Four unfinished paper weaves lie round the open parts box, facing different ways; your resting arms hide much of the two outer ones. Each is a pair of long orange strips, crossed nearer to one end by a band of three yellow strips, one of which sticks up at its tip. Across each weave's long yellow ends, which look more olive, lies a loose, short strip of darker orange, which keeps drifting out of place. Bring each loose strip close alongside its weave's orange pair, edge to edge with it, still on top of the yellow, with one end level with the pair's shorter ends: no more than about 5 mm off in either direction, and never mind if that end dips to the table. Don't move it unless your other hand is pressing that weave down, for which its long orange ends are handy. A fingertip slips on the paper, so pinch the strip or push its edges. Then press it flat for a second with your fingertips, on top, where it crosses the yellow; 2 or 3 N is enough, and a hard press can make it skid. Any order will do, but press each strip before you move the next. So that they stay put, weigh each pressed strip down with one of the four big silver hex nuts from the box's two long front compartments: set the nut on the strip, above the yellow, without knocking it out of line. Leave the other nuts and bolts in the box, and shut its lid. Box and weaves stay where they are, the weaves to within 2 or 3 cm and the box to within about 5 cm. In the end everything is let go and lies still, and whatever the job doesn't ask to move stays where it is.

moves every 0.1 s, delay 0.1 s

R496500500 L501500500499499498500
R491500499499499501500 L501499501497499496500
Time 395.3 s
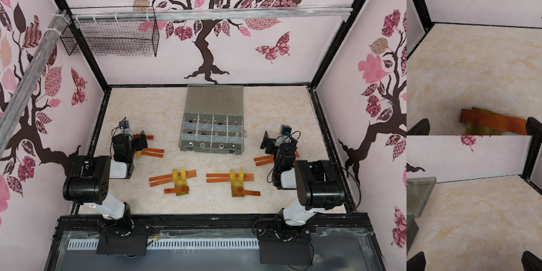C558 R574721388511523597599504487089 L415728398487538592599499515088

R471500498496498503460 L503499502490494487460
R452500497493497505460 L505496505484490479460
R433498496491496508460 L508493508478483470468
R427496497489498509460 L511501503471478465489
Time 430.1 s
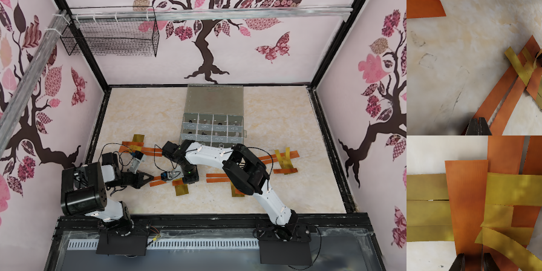C558 R482745348500600499478501597016 L440747350568566532572447456000

R500495499 L495513490494499506500
R499495499 L495513490494499506500
R498495499 L495513490494499506500
R497495499 L495513490494499506500
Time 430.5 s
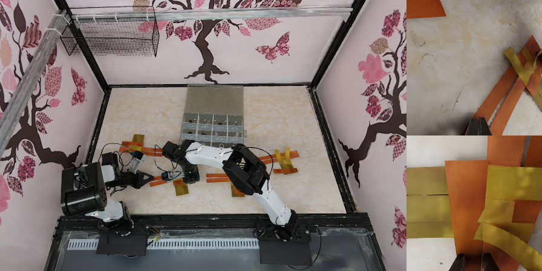C558 R483745348501600499478501597016 L440747350568566532572447456000

R496496498 L495513490494499506500
R496496498 L495513490494499506500
R496496499 L495513490494499506500
R496496499 L495513490494499506500
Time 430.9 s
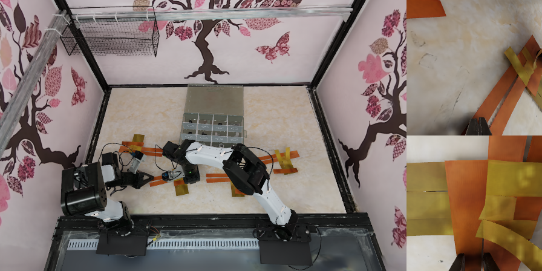C558 R484745348502600499478501597016 L440747350568566532572447456000

R495496500 L495513490494499506500
R495496500 L495513490494499506500
R495496500 L495513490494499506500
R495497501 L495513490494499506500
R495497501 L495513490494499506500
R496498501 L495513490494499506500
R497499500 L495513490494499506500
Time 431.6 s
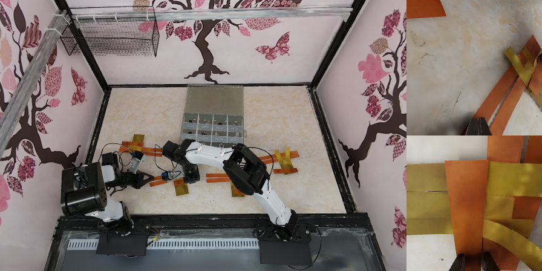C558 R483744348501600499478501597016 L440747350568566532572447456000

L495513490494499506500
L495513490494499506500
L495513490494499506500
L495513490494499506500
L495512490494499506500
L495513490494499506500
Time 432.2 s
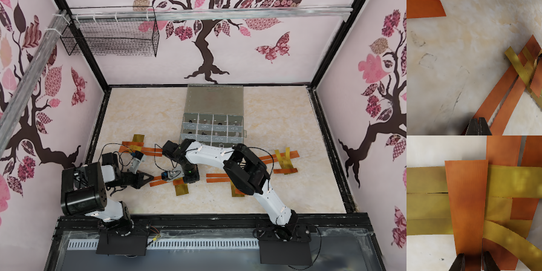C558 R483744348501600499478501597016 L440747350568566532572447456000

L495513490494499506500
L495512490494499506500
L495512490494499506500
L495513490493499506500
L495513490494499506500
L495513490494499506500
R501500500500500500514 L495513490494499506500
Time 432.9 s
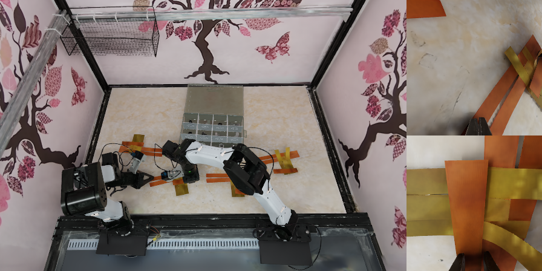C558 R483744348500600499478501597016 L440747350568566532572447456000

R501500500500500500514 L495512490494499506500
R501500500500500500511 L495512490494499506500
L495513490493499506500
L495512490494499506500
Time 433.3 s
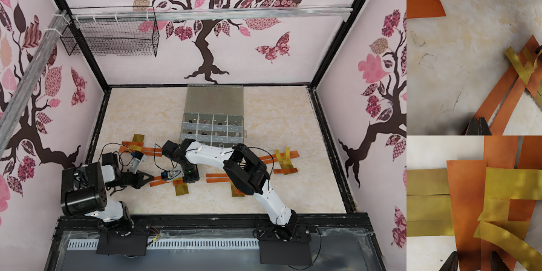C558 R483744348500600499478501597029 L440747350568566532572447456000

L495513490494499506500
L495513490494499506500
L495513490494499506500
R500499500 L495512490494499506500
R499496500501500500500 L495512490494499506500
R498486501 L495513490494499506500
R497477501 L495513490494499506500
R487476499 L495513490494499506500
R477480495 L495512490494499506500
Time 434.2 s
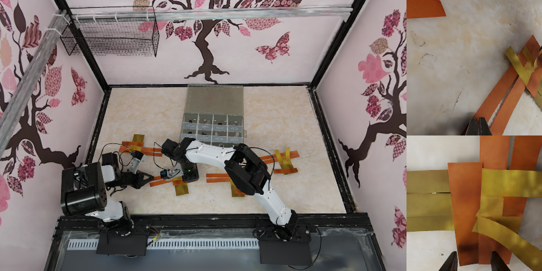C558 R481740349499600500478500598029 L440747350568566532572447456000

R471490490 L495512490494499506500
R471504485497500495500 L495512490494499506500
R486519486495501491470 L495513490494499506500
R500525490495502490470 L494513490494499506500
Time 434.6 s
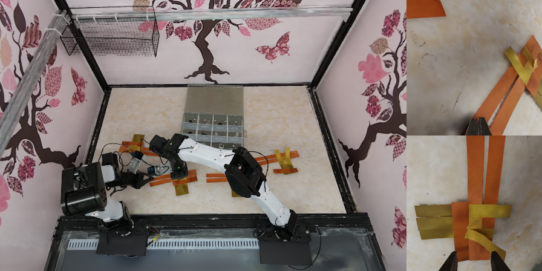C558 R469731348492600504476494597021 L440747350568566532572447456000

R509530493495502491487 L494512490494499506500
R507533496497502494500 L495512490494499506500
R506538497497501494500 L495513490494499506500
R505540497497501495500 L495513490493499506500
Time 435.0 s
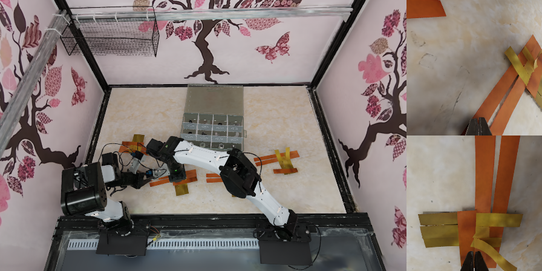C558 R469735346496600502477497597000 L440747350568566532572447456000

R502534499498501496500 L495513490493499506500
R502531499498501496500 L495512490494499506500
R504531498498501495500 L495512490494499506500
R507533497497501493500 L495513490493499506500
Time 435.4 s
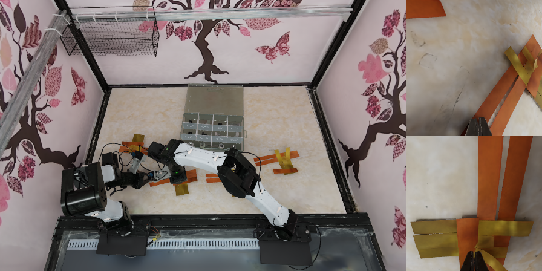C558 R469739346496600502477498597000 L440747350568566532572447456000

R509532496496501493500 L495513490494499506500
R508529497497501493500 L495512490494499506500
R507525497497501494500 L495512490493499506500
R506522497498501495500 L495513490494499506500
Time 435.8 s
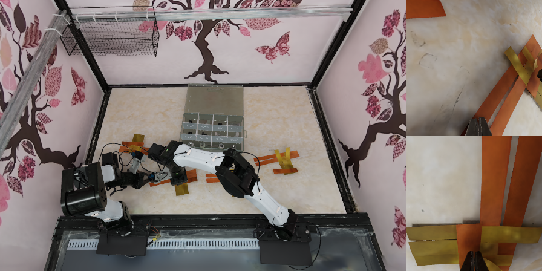C558 R470741346498600501477499597000 L440747350568566532572447456000

R506522498498501495500 L495511491494499505500
R506522497498501495500 L495510492495499504500
R506519498498501495500 L501497501500500499500
R504512499498501497500 L507484509506501493500
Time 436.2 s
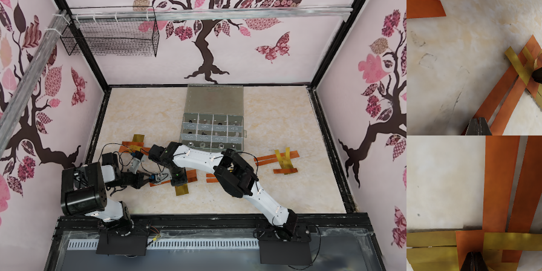C558 R471744345500600500477500597000 L440747350568566533572447456000

R504510499499500497500 L507478510507502493500
R503510498499500497500 L506472510507501494500
R503510498499500497500 L506472509506501494500
R504510499499500497500 L506476509505501494500
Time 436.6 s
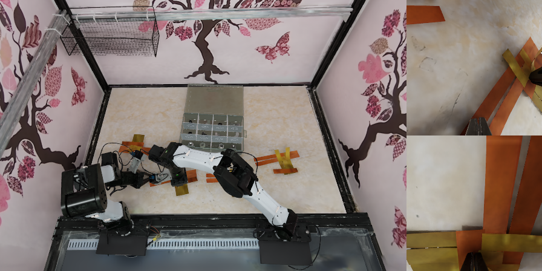C558 R471744345500600500477500597000 L439745351568565534572448455000

R504510499499500497500 L507482506503501493500
R504510499499500497500 L507485504502501493500
R504510499499500497500 L507485505503501493500
R504510499499500497500 L507485505503501493500
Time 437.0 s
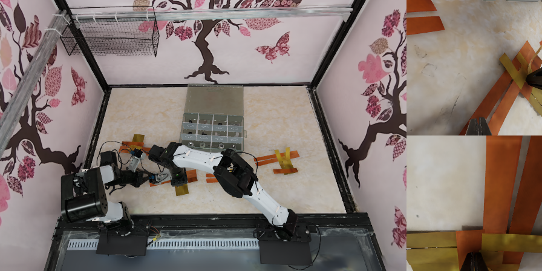C558 R471744345500600500477500597000 L439744351568565535572448454000

R504510498499500497500 L506486506503501494500
R503510498499500497500 L504489505503501495500
R504510499499500497500 L502493503502501497500
R504510499499500497500 L502497500
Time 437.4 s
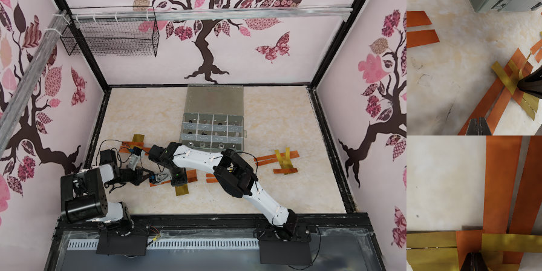C558 R471744345500600500477500597000 L441741353571560536570446453000

R504510499499500497500
R503510499
R503510499
R504510499499500497500
R502506499499500498500 L499498500
R501503500500500499500 L499494500
R498493501501500501500 L499486500
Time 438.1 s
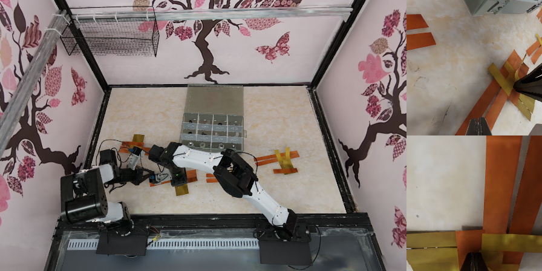C558 R471744345500600500477500597000 L441740353572559536569445452000

R495483502502500503500 L499479500
R495465503502500503500 L500478499
R495447503502500503500 L500481497
R499441502502500503500 L501490495496500500500
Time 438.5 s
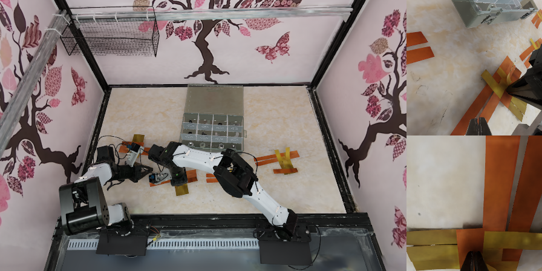C558 R470742346500600500478500597000 L441733354572559537569447450000

R508446499501501502500 L501497495496500500500
R533462492500503500538 L505501496498502501500
R549466489500505501538 L508502498499503502500
R566467488502508503525 L526502499502510505500
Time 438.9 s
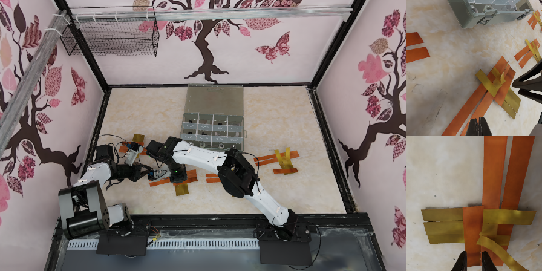C558 R474735344503600498478503598024 L442731353573559536568446451000

R568467493504510507500 L542502499504516508500
R570472494505511509500 L561503501507523511500
R570476494506510509500 L570504506510525512500
R570480493506510508500 L576504512512527511500
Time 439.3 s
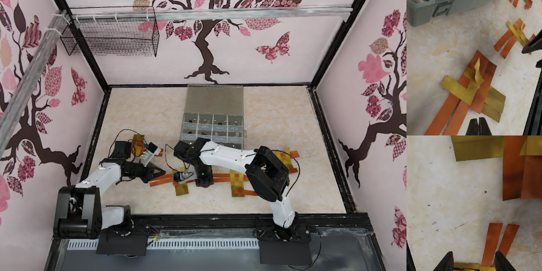C558 R502731339506600495489505599037 L458730348577562517555450433000

R571482493506509508500 L578504517514526509500
R573484492505508507500 L579504518515526505500
R575486491505507506500 L579504516516527502500
R568490491505505505500 L565511514514523500500
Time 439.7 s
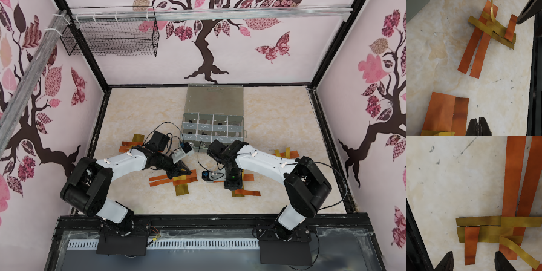C558 R528728335503600496504504600037 L485731349575566495529459413000

R562494490504503503500 L551519512513519499500
R541505492503500502500 L527528509509511500500
R526516494502497501500 L513533508507506500500
R510516497502495501500 L506525507506502500500
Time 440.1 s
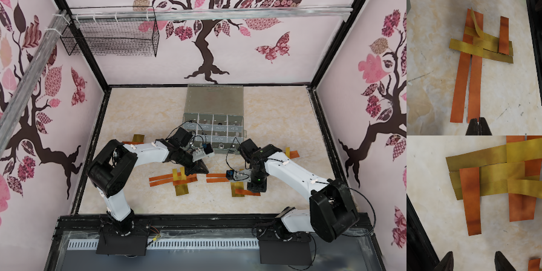C558 R549731331502600496515504599037 L500737351574566484511466407000

R501511503505495502500 L504516506506501500500
R497502508506496503500 L502511504505500500500
R497498508505497503500 L501511502503500501500
R498496506504498502500 L499512501502500502500
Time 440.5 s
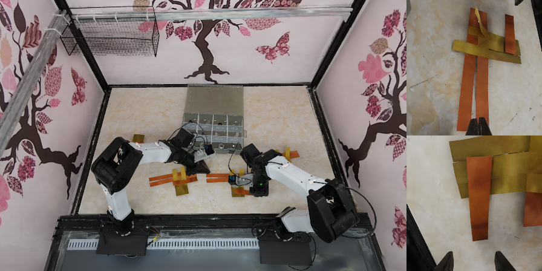C558 R550734330501600496512504599037 L501738352575565486509469406000

R499496504504498502500 L499512500
R499495504504498502500 L499512500
R499495503504498502500 L499511500
R499495503503498502500 L498508500
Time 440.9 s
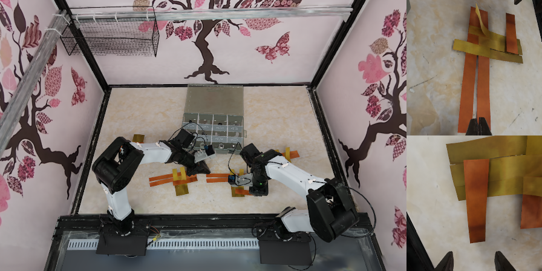C558 R549735331501600497511503599037 L501739352574565486509469405000

R500496502503499501500 L499504501
R500498501
hold
hold
